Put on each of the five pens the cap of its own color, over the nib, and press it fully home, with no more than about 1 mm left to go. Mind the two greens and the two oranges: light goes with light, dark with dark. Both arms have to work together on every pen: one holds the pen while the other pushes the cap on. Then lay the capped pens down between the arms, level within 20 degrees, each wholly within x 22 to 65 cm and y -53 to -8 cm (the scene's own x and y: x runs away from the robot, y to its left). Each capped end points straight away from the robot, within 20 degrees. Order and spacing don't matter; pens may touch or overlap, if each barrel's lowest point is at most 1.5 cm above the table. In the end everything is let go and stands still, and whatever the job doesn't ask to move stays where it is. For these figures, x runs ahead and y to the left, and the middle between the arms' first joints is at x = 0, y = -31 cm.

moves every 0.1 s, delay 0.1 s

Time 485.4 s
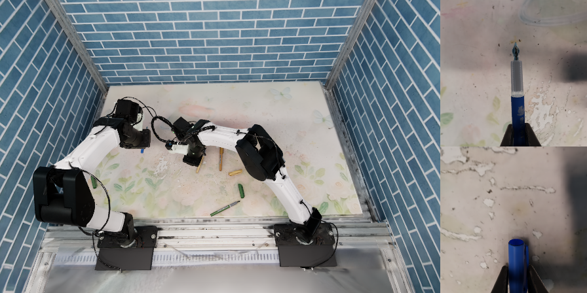C558 R466726373478597508525498597017 L423697380501592539600499500010

R501450507515487504490 L525503499498511496491
R507444513520484506490 L536504498497516495491
R509443520523483508490 L543506498496520494491
R522453527526480509490 L547509496495522493491
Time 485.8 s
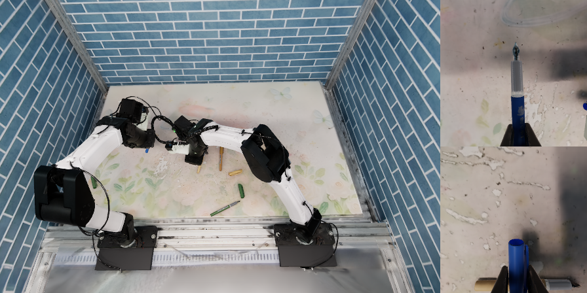C558 R469717372474595517510485598017 L433696380511592537599494486010

R530462535529478509490 L549510495494523492491
R540466544533476510490 L550509495494524492491
R541462551537474512490 L551508495494524492491
R537457553540472514490 L551508494494525492491
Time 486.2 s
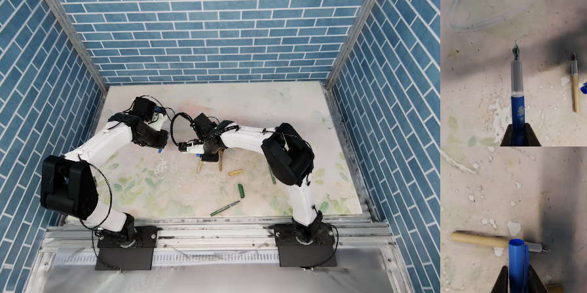C558 R487715381466589531492464593017 L448698380526592529592485465010

R533453552542469515490 L550508493494525491491
R531452550543467515490 L550509492494525491491
R531451548543466515490 L550509491494525491491
R526452542542467514490 L550509490494525491491
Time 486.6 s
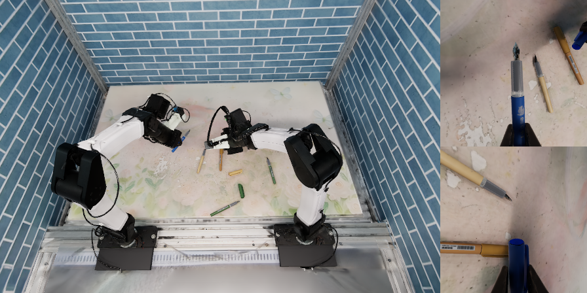C558 R502712392451576543478441578017 L461699380538591520582477448010

R521452536541468513490 L549508490494524491491
R505456522535473511490 L543507490494521492491
R493461511528478509490 L537507490495519493491
R483470500520484507490 L527506490495515495491
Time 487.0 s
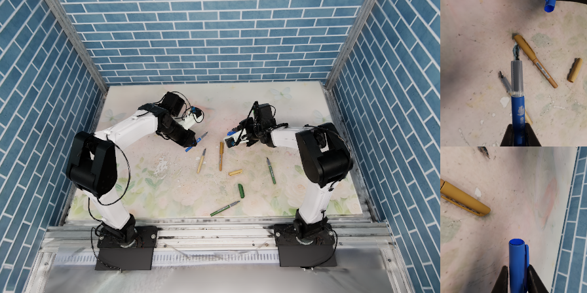C558 R510707401436558549469421553017 L474700380547588509568470434010

R478478492514489505490 L520507490495512496491
R482481494510493504490 L512507490496508497491
R487480497509495504490 L507507490496506498491
R494477504509497504490 L505507491496505499491
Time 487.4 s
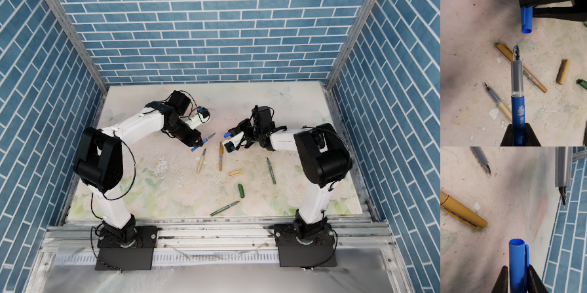C558 R505707397431555547467418547017 L478700379550586505563467429010

R496478505508498504490 L504507491496504499491
R496479505507498504490 L504507492496504499491
R497479504507498504490 L504507492496504499491
R497481503506498503490 L503506493497503500491
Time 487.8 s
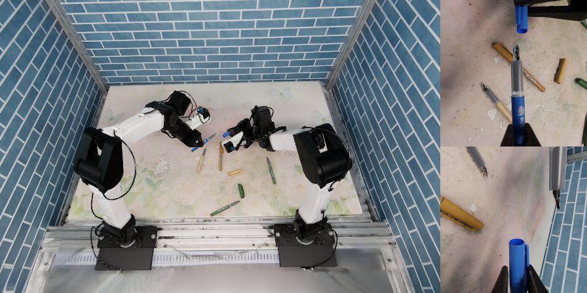C558 R504705398430552548468416544017 L479701378551586502561465428010

R498484502505498503490 L502504495
R499490502503499502490 L501501497
R500496501
hold
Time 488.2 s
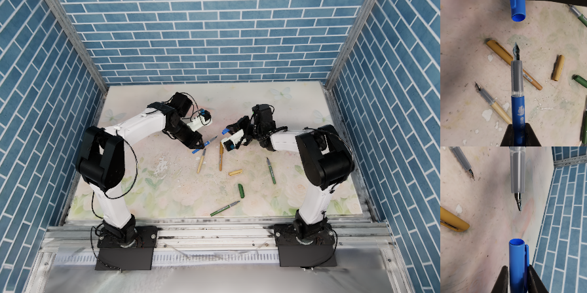C558 R504701398428549549469414540017 L479702377551586500560465428010

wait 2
R496501499
R492501497
R492501497
R491502496
R494502498
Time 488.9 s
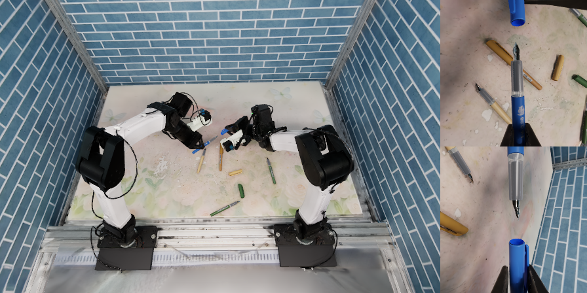C558 R501701397427548548468413539017 L479702377551586500560465428010

R498503500499503499490
R500503501499503499490
R501503501499503499490
R501503501499503499490
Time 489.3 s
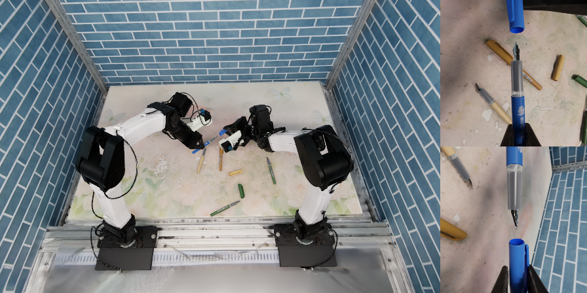C558 R501701397427548548468413539017 L479702377551586500560465428010

R501503501499503499490
R500503500499503499490
R500502500
hold
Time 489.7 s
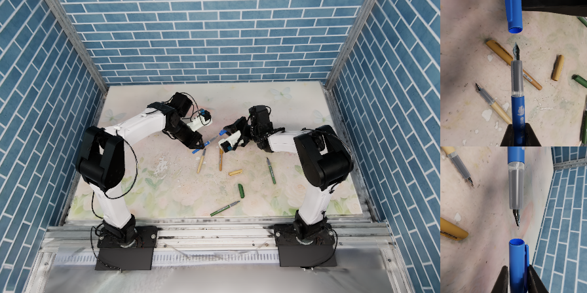C558 R501702397428549549468414540017 L479702377551586500560465428010

hold
hold
hold
hold
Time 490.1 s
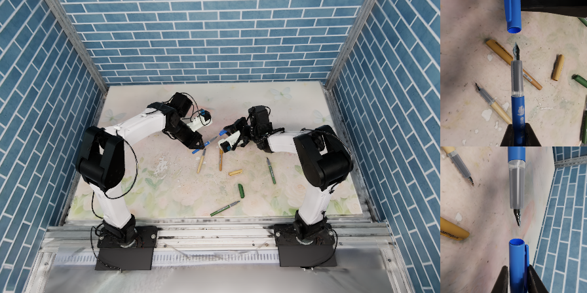C558 R501702397429549550468414540017 L479702377551586500560464428010

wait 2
R499499499
R497500498
R495500496500498500490
R493501495
R492501495500498500490
R492501494500497500490
R492501494
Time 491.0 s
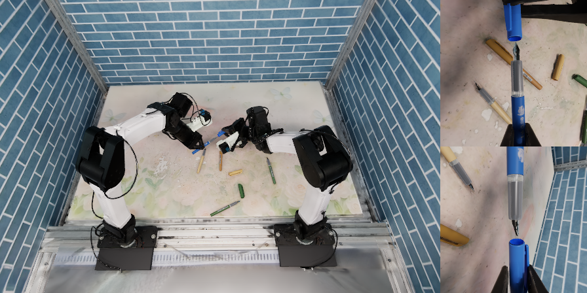C558 R498702395428549548468414540017 L479702377551586500560465428010

R492501494500498500490
R489500491
R487500489500501500490
R484499485500502500490
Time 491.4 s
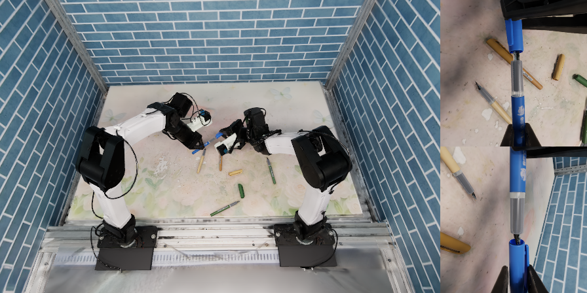C558 R496702394428550548467414539017 L479702377551586500560464428010

R480499482500503501490
R481499483
R485499486
R487499489
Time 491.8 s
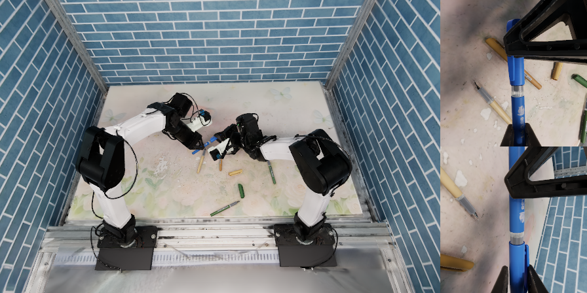C558 R490702388429550550468414540017 L479702377551586499560464429010

R489499490
R490498492 L501499503
R490498493 L502498503
R491497494501497501490 L502498504
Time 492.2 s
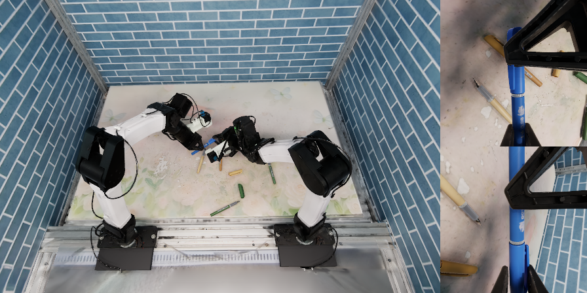C558 R490703387430550551469415542017 L479702376550587498559465427010

R491497494501497501490 L503498504
R491497494501497501490 L503497504
R491497494501497501490 L503497504
R491497494501497501490 L503498504
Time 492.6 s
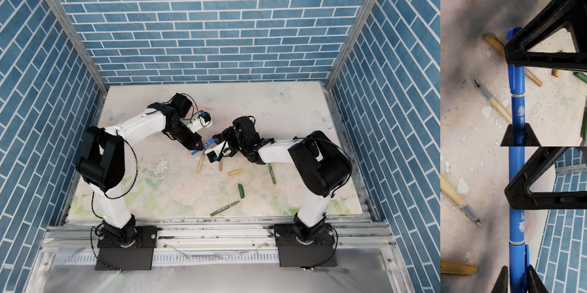C558 R490703387431551552469415542017 L478702376550587498559465427010

R492497495500497501490 L503498503
R493497495500497501490 L502498503
R494497496500496502490 L503498503
R494497496500497502490 L503498503
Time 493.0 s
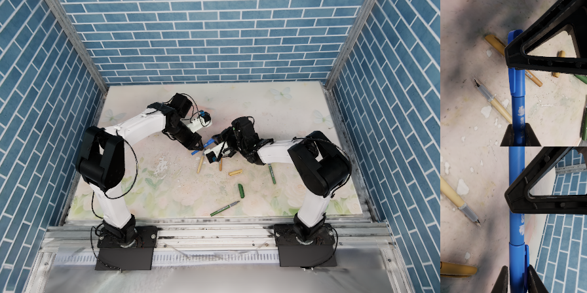C558 R489703387431551552468415541017 L478702376550587498560464428010

R494497496500497502490 L502498503
R495497496500497502490 L502498503
R495498496500497502490 L502498503
R495498496500497502490 L502498503
R495497496500497502490 L502498503
R495498497500497501490 L502498504
R495498497500497501490 L502498504
R495498496500497502490 L502498504
R501498502500497502490 L502498504
R507498507500497502490 L502498504
R506498506500497502526 L502498504
R506498506500497501526 L502498504
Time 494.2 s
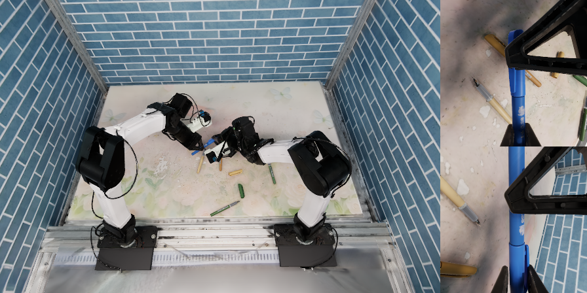C558 R488702386428549549469414540031 L480702377552586500561463430010

R506499506499498501521 L500499503503502500491
R512502512500503498500 L496502495499503502491
R515503516501506497500 L494503491497503503491
R516503518501507497500 L494503491497503503491
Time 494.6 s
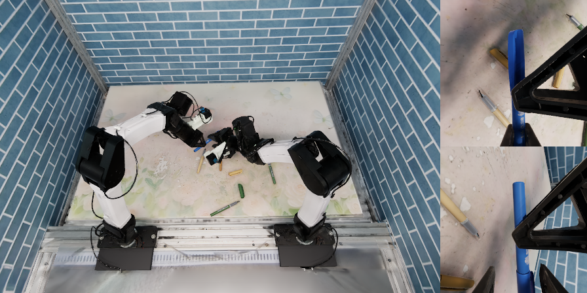C558 R486701384424548544468414539041 L481701379553585503560465428010

R521499512501507497500 L495503491497502503491
R526495506501507497500 L496503493498502503491
R532492494500505497500 L494504495499497503491
R536493482499504497500 L492506497501492504491
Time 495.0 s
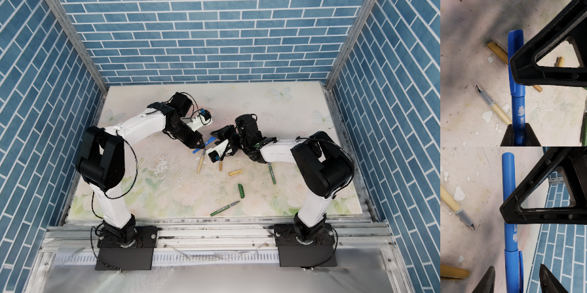C558 R490696386425545549470412537041 L479702377551586500560465428010

R534506478491505493500 L486511496503482507491
R527516478483506489500 L481514494505473510491
R523529475472509484500 L479514497507466511491
R525536472464513480500 L478513503510461512491
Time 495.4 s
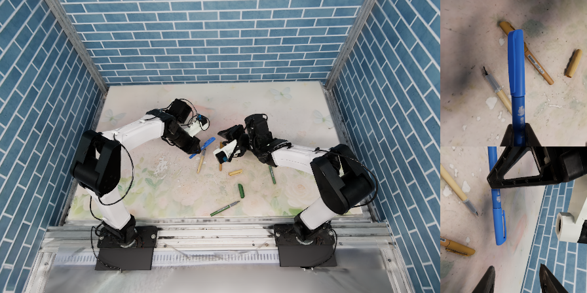C558 R498694380429553547467416544041 L474707373540591509575473439010

R527538470460516478500 L476515507511458512491
R528540464458517476500 L474516507512457512491
R530545460456518474500 L473515507512457512491
R532550457453518473500 L473513507512458511491
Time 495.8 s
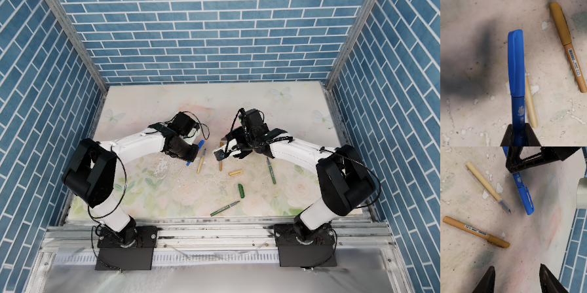C558 R501698375444575535463439571041 L467713371519595526594490467010

R535553455453518472500 L478513508511466508491
R536550452453518471500 L481516507510473506491
R532540456461515475500 L486523506507482503491
R528532461468512479500 L490530504505488502491
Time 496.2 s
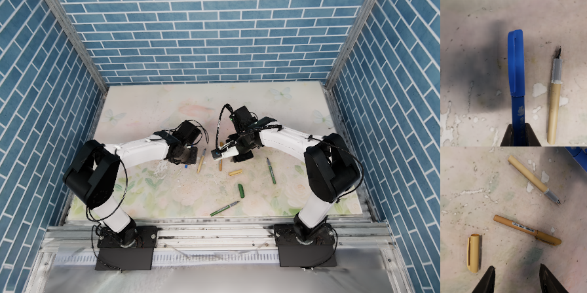C558 R506709366465593507467481593041 L463717373504593537600500492010

R525523469477508484500 L493531503503492501491
R520517476484505487500 L495527502503494501491
R516514481488503490500 L497517503503495500491
R515513484490502491500 L498510503503496500491
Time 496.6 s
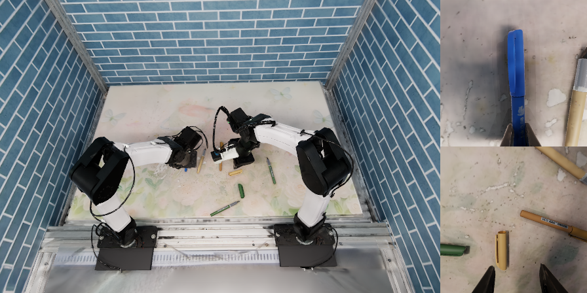C558 R508710363470595500470491595041 L462723373502593537600500494010

R514513485491502492500 L497508502503496501491
R513513486492502492500 L496508500502496501491
R512511488493502493500 L495509499501496502491
R509508491495501494500 L495509498501497502491
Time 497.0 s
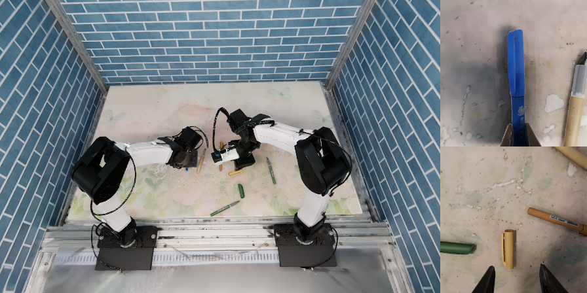C558 R510713360474596495471498596041 L462723374502592539600500495010

R507505493497500496500 L495508498500497502491
R504502496 L496505499
R501501498 L499501501
hold
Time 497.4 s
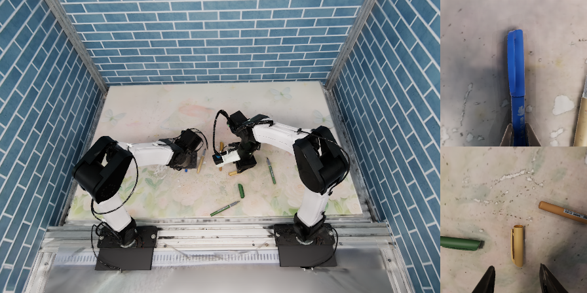C558 R512713359477597493472500596041 L461725373500592539600501498010

hold
hold
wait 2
L500500499500501500507
hold
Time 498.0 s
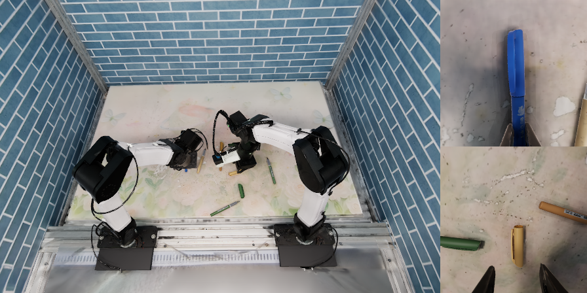C558 R512713359477597493472500596041 L461725373500592539600501498010

L500500499500501500518
L500500499500501500517
L500500499500501500511
L500499500
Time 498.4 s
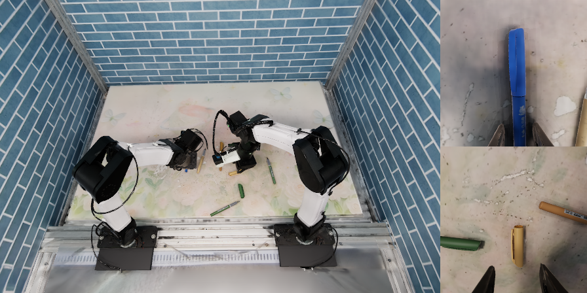C558 R512713359477597493472500596041 L461725373500592539600501498027

L501492501
L501486501
L502478502
L503469503
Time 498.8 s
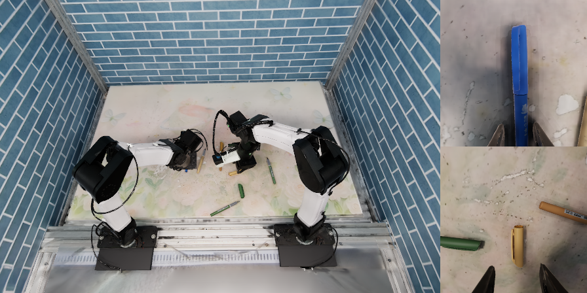C558 R512714359477597493472500596041 L460725372499592538600502498027

L505456506
L506448506
L508457502501503499500
L509469496500505500500
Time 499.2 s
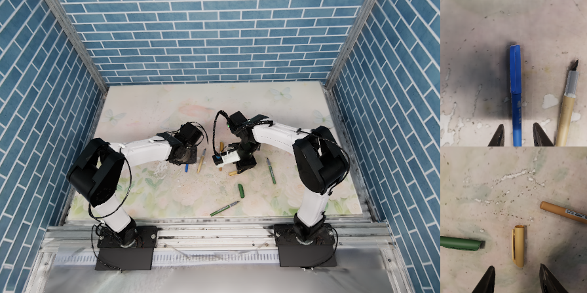C558 R512714359477597493472500596041 L463713375501591541600500497027

L518488487499513501508
L528498483498520501508
L531500485499520499500
L528503489499518498500
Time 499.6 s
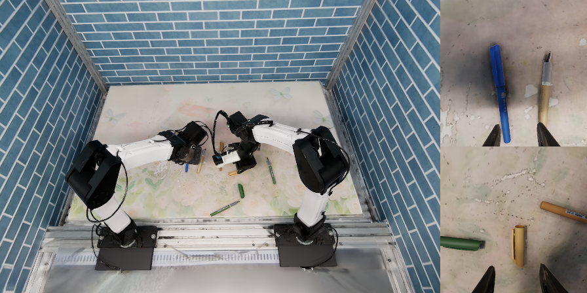C558 R512714359477597493472500596041 L469712371505592539598503482034

L517502495500511498500
L510503498500507498500
L505502498499504499500
L504501499499503499500
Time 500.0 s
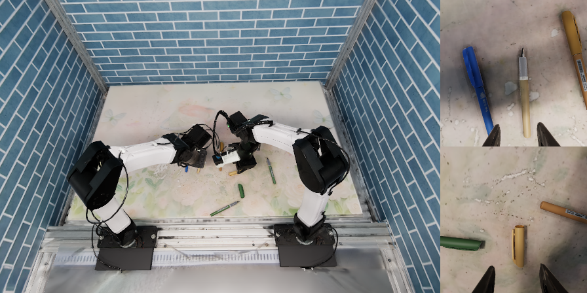C558 R512714359477597493472500596041 L473713370508592539597502474034

L504501499
L504501499
L503501499
L503500500
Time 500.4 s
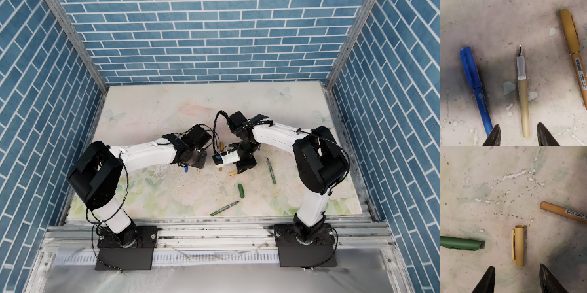C558 R512714359477597493472500596041 L473713369510592538596501473034

hold
hold
hold
L500498501
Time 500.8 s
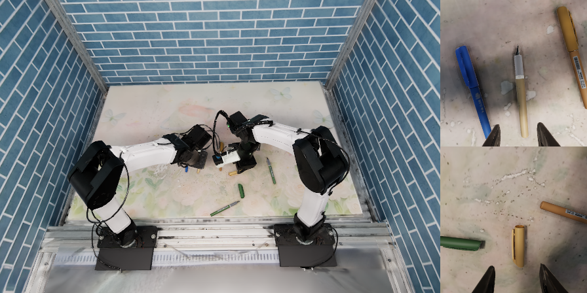C558 R512714359477597493472500596041 L474713369510592538596501472034

L500498501
R500506501 L502505504500497499500
R501513502 L505512506500495499500
R501523502500500500493 L507520509500493499496
R501531504500500500492 L508523511501492499500
R500528505500500501494 L507518510502493499494
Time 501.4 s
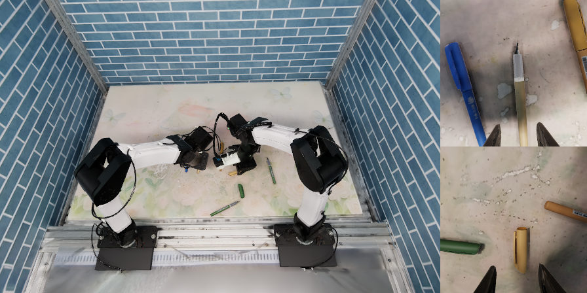C558 R513721358478597491471502596034 L475721370508593535597501475030

R499521507 L505513510504494498500
R498513508 L502508509504495498500
R498511507 L500509507504496499500
R499508505 L497508503502496500500
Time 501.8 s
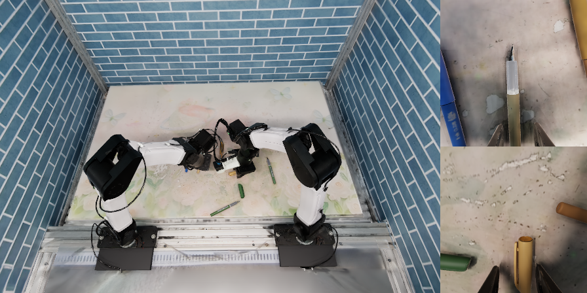C558 R512725359477597492471501596034 L477724372510592537597499477028

R499506503 L494508501501497501500
R500503503 L494504500501497502500
R500502502 L494503500501497502500
R501502502 L494504500501497502500
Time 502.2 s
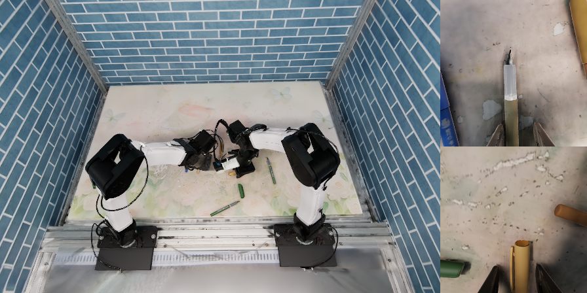C558 R512726359477597493471500596034 L477725372510592538597499477028

R501502501 L494503500501497502500
R501502501 L494503500500497502500
L495503499
L497502499
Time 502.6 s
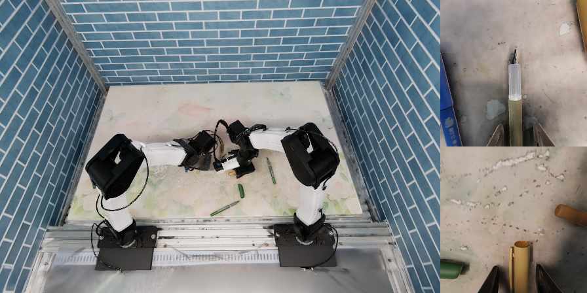C558 R512726359477597493471500596034 L476725372508592539598500479028

L498501499
L499501499
hold
hold
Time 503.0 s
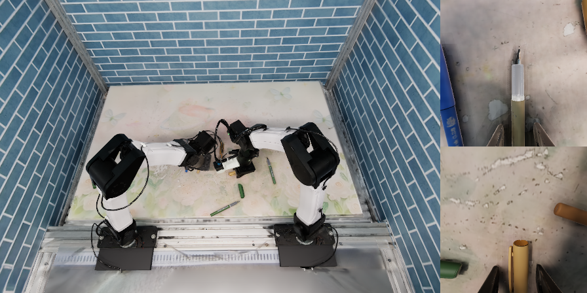C558 R512726359476597492471500596034 L476725372507592539598501480028

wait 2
R500500500500500500466 L499500499500501500473
R500500500500500500466 L499500499500501500473
R500500500500500499485 L499500499500501500490
R500500499500500499485 L499500499500500500491
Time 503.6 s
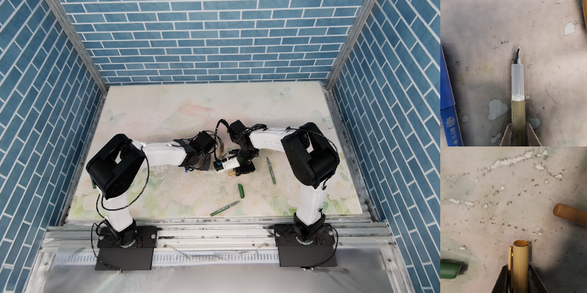C558 R512726360476597493471500596016 L476725372507592539598501480010

R500499500500500499485 L499500499500500500491
R500499500 L499500499500500500491
R500489501503499501490 L500493500499502499491
R498479502506498503490 L500486500499503499491
R497463509511497505490 L502471501498506497491
R496448515516495508490 L505456503498509496491
R497449525522493511490 L509450508499509493491
R497456534527491513490 L511450513500509492491
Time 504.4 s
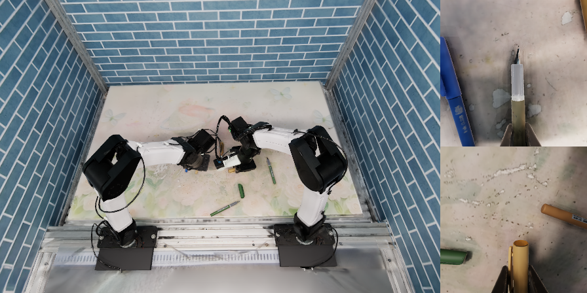C558 R511717361471596501467489594016 L475719371509593535597500475010

R497465549532489516490 L509462509498513491491
R496471560537487518490 L507473505497516491491
R493471569541485521490 L508474504495522488491
R489466574544483523490 L511470506495527485491
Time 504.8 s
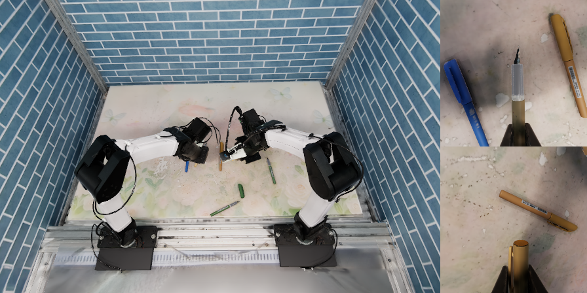C558 R513712375457588522463461585016 L475714373517594528593494464010

R486460575546482524490 L514465509495531482491
R483460574547482523490 L517463509496533480491
R480468556540485519490 L518466506496533480491
R477471539534487516490 L517473502494532482491
